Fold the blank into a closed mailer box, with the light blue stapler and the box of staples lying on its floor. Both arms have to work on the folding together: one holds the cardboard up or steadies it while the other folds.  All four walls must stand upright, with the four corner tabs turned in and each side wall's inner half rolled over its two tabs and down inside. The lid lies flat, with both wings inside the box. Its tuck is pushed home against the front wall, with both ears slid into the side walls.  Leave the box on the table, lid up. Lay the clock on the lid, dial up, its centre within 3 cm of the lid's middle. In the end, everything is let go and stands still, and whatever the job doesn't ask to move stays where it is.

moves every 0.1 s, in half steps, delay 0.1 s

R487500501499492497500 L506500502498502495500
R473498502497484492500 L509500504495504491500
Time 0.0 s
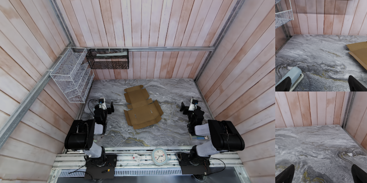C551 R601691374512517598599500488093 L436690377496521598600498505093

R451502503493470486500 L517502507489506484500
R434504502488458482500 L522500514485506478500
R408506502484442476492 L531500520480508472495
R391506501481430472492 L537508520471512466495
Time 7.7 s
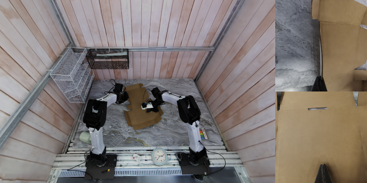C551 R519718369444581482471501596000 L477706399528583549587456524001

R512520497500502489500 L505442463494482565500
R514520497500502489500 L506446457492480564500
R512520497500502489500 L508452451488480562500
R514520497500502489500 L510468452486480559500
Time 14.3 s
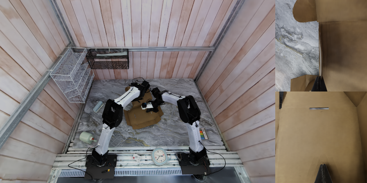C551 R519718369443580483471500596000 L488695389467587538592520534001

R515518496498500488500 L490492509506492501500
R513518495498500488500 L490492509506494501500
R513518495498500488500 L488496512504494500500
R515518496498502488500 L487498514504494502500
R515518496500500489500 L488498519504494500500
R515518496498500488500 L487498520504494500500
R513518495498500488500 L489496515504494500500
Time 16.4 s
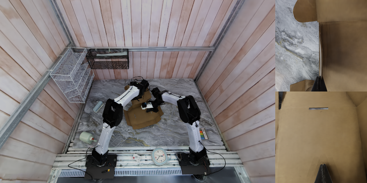C551 R519718369443580483471500596000 L486694392466586539591520536001

R516518494498500488500 L501494498
R514520493498500488500 L503496497
R514520493498500488500 L503496497
R516518494498502488500 L503496499
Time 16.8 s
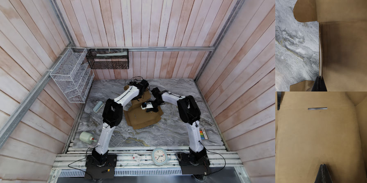C551 R519718369443580483471499596000 L486694392466586539591520538001

R516518494498502488500 L503496499
R516518494498500488500 L504496500
R514520493498500488500 L504496500
R516518494498502488500 L504496500
R514518493498502488500 L504496500
R516518494498502488500 L504496500
R516518494498500488500 L504496500
R514518493498500488500 L504496500
R514518493498502488500 L506492496
R514518493498502488500 L508490491503502499500
R516520494498500488500 L508492486
R516520494498500488500 L509496484500502500500
R514518493498500488500 L509496484
R514518493498500488500 L508496486
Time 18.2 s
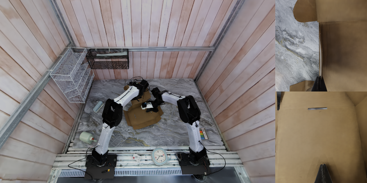C551 R519718369443580483471499596000 L486694392466585539591519538001

R516518494498500488500 L506496487
R516520494498500488500 L506496487
R514518493498502488500 L506496487
R514520493498502488500 L507496488
R516518494498500488500 L506496487
R516518494498500488500 L505496489
R516518494498500488500 L504498491
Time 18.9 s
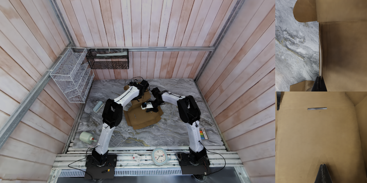C551 R519718369443580483471499596000 L486694391465585539590520539001

R516520494498502488500 L505498493
R516518494498502488500 L507498494
R516518494498502488500 L507498494
R516518494498502488500 L506498496
R516520494498502488500 L506498496
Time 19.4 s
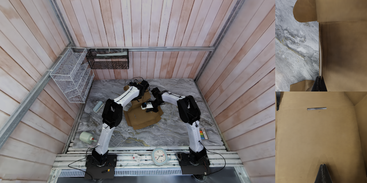C551 R519718369443580483471499596000 L486694391465585539590520539001

R516518494498500488500 L505498498
R516520494498502488500 L505498498
R516518494498502488500 L504498500
R516520494498500488500 L504498500
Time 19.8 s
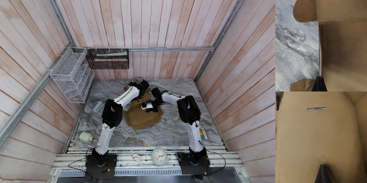C551 R519718369443580483471499596000 L486694390465585539590520539001

R516518494498500488500 L504498502
R516518494498502488500
R516518494498502488500 L504498502
R516518494498502488500 L503498503
R516518494498502488500 L503498503
R516520494498502488500 L503498503
R516520494498502488500 L503498503
R516518494498502488500 L503498503
R516520494498502488500 L503498503
R516518494498500488500
R516518494498500488500
R516520494498500488500
R516520494498500488500 L501498503503500499520
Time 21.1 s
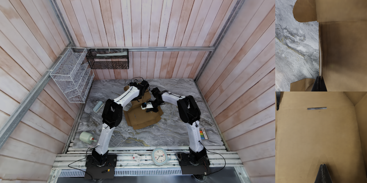C551 R519718369443580483471499596000 L486694390466586538591520538001

R516520494498500488500 L501500503503500499520
R516518494498500488500 L499500502503498499515
R514518493498500488500 L489500506504494502500
R514518493498500488500 L484504506504494502500
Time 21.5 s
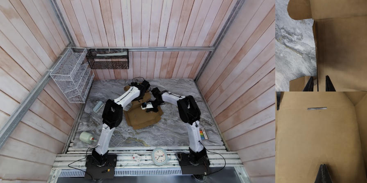C551 R519718369443580483471499596000 L489693389468586539592519534021

R516520494498500488500 L487504505501494503500
R516520494498500488500 L490492498501494503500
R516518494498500488500 L493482491501492503500
R516518494498500488500 L503462482503492503500
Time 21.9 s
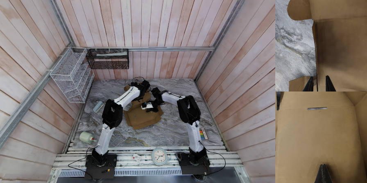C551 R519718369443580483471499596000 L489693389468586539592518535021

R516520494498500488500 L511444474503494503500
R516518494498500488500 L512444472502498501500
R516518494498500488500 L510454472497502501500
R516518494498500488500 L494474473494502498500
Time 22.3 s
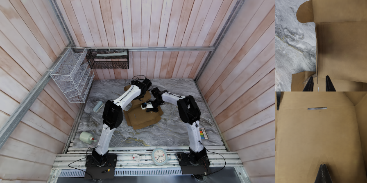C551 R519718369443580483471499596000 L491685387469586541592516537021

R516518494498500488500 L483486478494504493500
R514518493498500488500 L465498470493504486500
R516518494498500488500 L453504467492506479500
R516518494498500488500 L451510477495504476500
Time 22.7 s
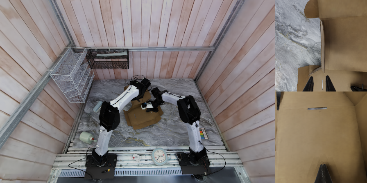C551 R519718369443580483471499596000 L486683381473588538593514535021

R516518494498500488500 L464512489498504475500
R514518493498500488500 L488530497498506475494
R514520493498500488500 L504548500496508474494
R516518494498500488500 L511576500495510467494
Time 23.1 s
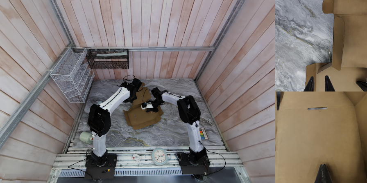C551 R519718369443580483471499596000 L480684379483591537594504535015

R516518494498500488500 L513594501493510460500
R516520494498500488500 L512602503495508456495
R514520493498500488500 L516604509497508455500
R516518494498500488500 L517592512499508461500
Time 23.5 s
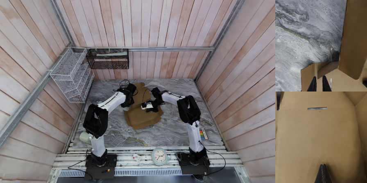C551 R519718369443580483471499596000 L477701376498595531593491535008

R516518494498500488500 L518580514500506465500
R514518493498500488500 L519552517504504471500
R516520494498500488500 L518538514504502476500
R514520493498500488500 L514530497503502484492
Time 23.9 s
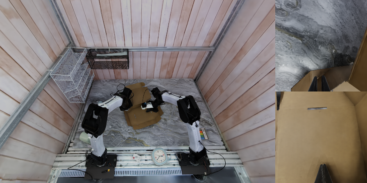C551 R519718369443580483471499596000 L478709376511594531591478534008

R516518494498500488500 L509526484501500492492
R516518494498500488500 L517518470
R516518494498500488500 L528508464502496496500
R514518493498500488500 L542506468501498498500
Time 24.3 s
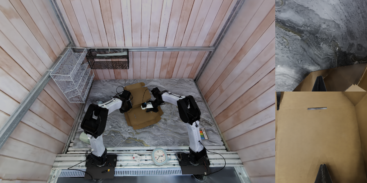C551 R519718369443580483471499596000 L479712373513594531591476534000

R516518494498500488500 L549512471
R516518494498500488500 L540516482
R516518494498500488500 L533518490497498501500
R516518494498500488500 L521516496
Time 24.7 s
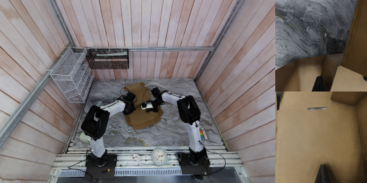C551 R519718369443580483471499596000 L486711369514594532591475533000

R516518494498500488500 L515514500498500499500
R516518494498500488500 L510514502
R516518494498500488500 L507514503
R516518494498500488500 L507514503
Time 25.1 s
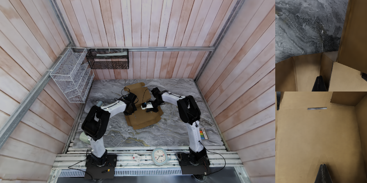C551 R519718369443580483471499596000 L487711368514594532591475533000

R516518494498500488500 L507514503
R514518493498500488500 L503506499
R516520494498500488500 L499498493
R516518494498500488500 L498482488
R516518494498500488500 L500466485497498501500
R516518494498500488500 L503448484
R516518494498500488500 L506438485
R516518494498500488500 L504454486
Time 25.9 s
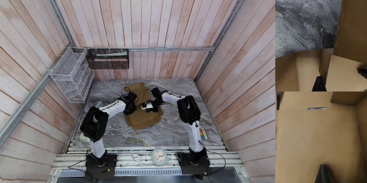C551 R519718369443580483471499596000 L488705367515594532591474533000

R516518494498500488500 L499476487
R516520494498500488500 L495496487
R516518494498500488500 L496502489
R514518493498500488500 L498500495
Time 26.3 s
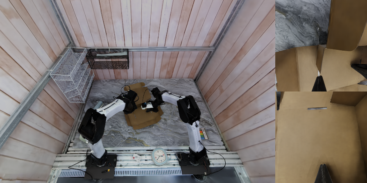C551 R519718369443580483471499596000 L488702366515594531591475533000

R516518494498500488500 L500498496
R516518494498500488500
R516520494498500488500
R516518494498500488500
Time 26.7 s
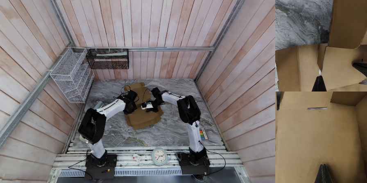C551 R519718369443580483471499596000 L488702365514594531591476534000

R516518494498500488500
R516520494498500488500
R514518493498500488500
R516518494498500488500 L494508508500504500500
R516518494498500488500 L489518515
R514518493498500488500 L487528520
R516518494498500488500 L483540523
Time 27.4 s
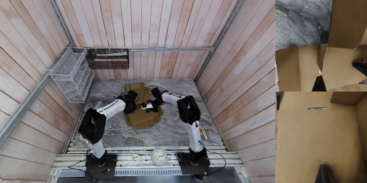C551 R519718369443580483471499596000 L487702366514594531591476533000

R516520494498500488500 L488558517498500499500
R516518494498500488500 L493572506
R516518494498500488500 L505568498
R516518494498500488500 L513556499496500500500
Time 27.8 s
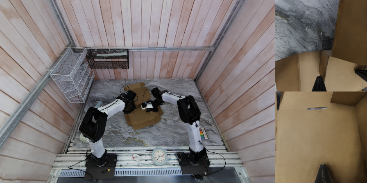C551 R519718369443580483471499596000 L486707368513594532591476534000

R516518494498500488500 L521538502
R514518493498500488500 L520530498
R516520494498500488500 L520524498
R516518494498500488500 L516518503498502499500
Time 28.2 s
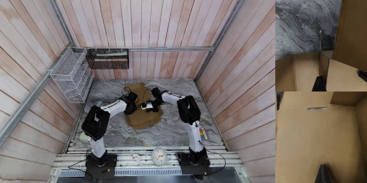C551 R519718369443580483471499596000 L489709368514594532591475534000

R516518494498500488500 L511516505
R514520493498500488500 L505516504
R516518494498500488500 L503518503
R516518494498500488500 L504520502
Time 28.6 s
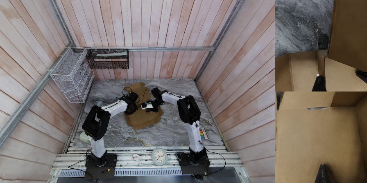C551 R519718369443580483471499596000 L490709368514594532591475534000

R516520494498500488500 L499512497
R516518494498500488500 L493504491
R516520494498500488500 L495486487
R516518494498500488500 L494470482497498501500
R516518494498500488500 L496456479
R514518493498500488500 L499442482502496501500
R516518494498500488500 L503452482509494504500
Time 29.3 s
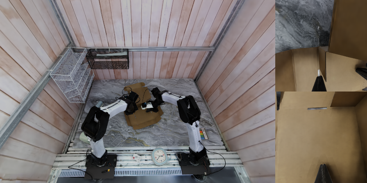C551 R519718369443580483471499596000 L490705367514594531591475534000

R516518494498500488500 L502466479513490506500
R516518494498500488500 L507484464519486511500
R516518494498500488500 L509496449527480514500
R516518494498500488500 L522506424535476519500
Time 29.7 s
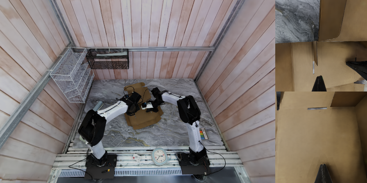C551 R519718369443580483471499596000 L493700361509591540591476534000

R516518494498500488500 L535508413545472522500
R516518494498500488500 L544504408552474520500
R516518494498500488500 L544498412556474516500
R516518494498500488500 L532506425553474514500
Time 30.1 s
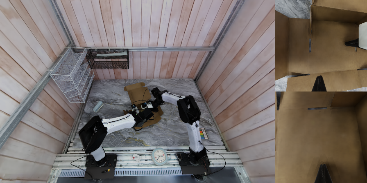C551 R519718369443580483471499596000 L505701343500582558592477532000

R516520494498500488500 L522522433546476515500
R516518494498500488500 L508534447536478518500
R516520494498500488500 L504528456532482516500
R516518494498500488500 L498526473525488513500
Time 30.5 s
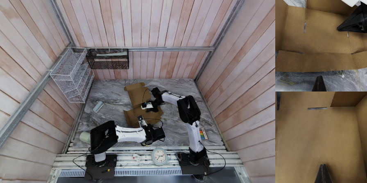C551 R519718369443580483471499596000 L513705330493570571592476532000

R516518494498500488500 L493532480519492512500
R516518494498500488500 L483546493512494514500
R516518494498500488500 L480556500506496516500
R516518494498500488500 L479554508503498512500
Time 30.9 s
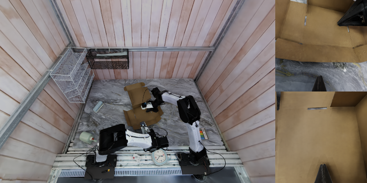C551 R519718369443580483471499596000 L515711327489565575592477533000

R516518494498500488500 L479548508502500510500
R516518494498500488500 L477532508503500508500
R516518494498500488500 L478522506502500510500
R516518494498500488500 L478516506502500510500
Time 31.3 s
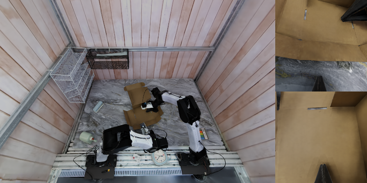C551 R519718369443580483471499596000 L515714327490565575591475533000

R516520494498500488500 L476516505503500512500
R516518494498500488500 L474516504503500514500
R516518494498500488500 L472516503503500514500
R516518494498500488500 L472516503502500516500
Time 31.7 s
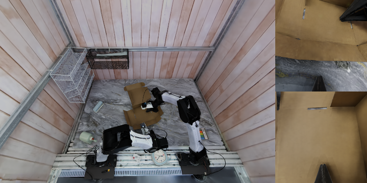C551 R519718369443580483471499596000 L516715328491565575591475533000

R516518494498500488500 L474514504501500513500
R516518494498500488500 L479506513500502511500
R516520494498500488500 L483498523501504509500
R516518494498500488500 L487496536
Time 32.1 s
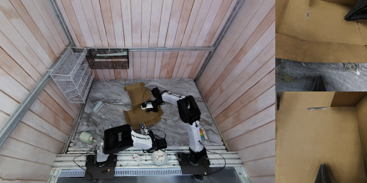C551 R519718369443580483471499596000 L512717329487564576593481533000

R516518494498500488500 L493496541498502499500
R516518494498500488500 L497498533494502493500
R514518493498500488500 L499500523489502491500
R514520493498500488500 L506498507481506489500
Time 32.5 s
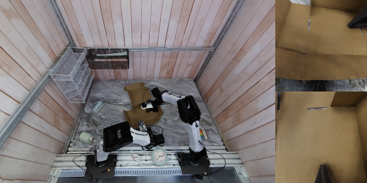C551 R519718369443580483471499596000 L509717335485563577593483532000

R516518494498500488500 L508498497474508489500
R516518494498500488500 L511486496467510486500
R514520493498500488500 L511472500463510484500
R516518494498500488500 L507462509464510482500
